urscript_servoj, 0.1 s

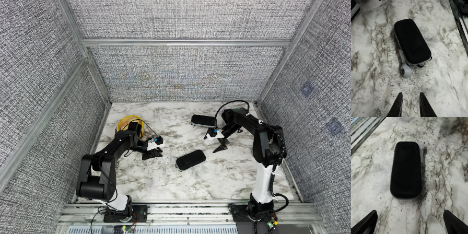R joints 9 119 91 -77 -46 -112, 320 -129 107, -29 68 -67, 91 41 2, 91. L joints -6 90 55 -48 50 77, 262 148 116, 1 -77 -63, -100 -4 3, 22. Camera -123 68 887, 64 0 -77, 0 -100 0
servoj([0.1566, 2.0836, 1.5951, -1.3413, -0.8009, -1.9533]) # right
rq_move(4) # right
servoj([-0.0972, 1.5676, 0.9625, -0.8323, 0.8748, 1.3498]) # left
rq_move(194) # left

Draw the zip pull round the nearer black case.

servoj([0.1533, 2.0859, 1.5989, -1.3550, -0.7288, -1.9558]) # right
rq_move(0) # right
servoj([-0.0973, 1.5662, 0.9706, -0.8374, 0.8823, 1.3594]) # left
rq_move(192) # left
